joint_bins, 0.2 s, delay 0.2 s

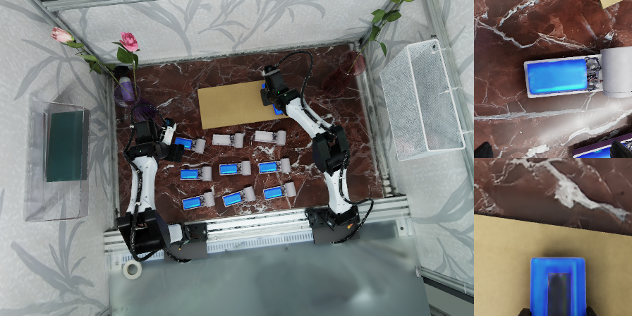R joints 20 139 107 -28 6 9, 550 -117 22, 50 9 -86, 17 -98 0, 37. L joints 6 93 65 -49 11 25, 335 301 99, 24 -18 -96, -37 -93 8, 86. Camera 108 72 1103, 16 -2 -99, -11 -99 0

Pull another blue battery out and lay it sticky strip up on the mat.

128 123 132 119 128 128 135 125 130 128 128 124 123 234
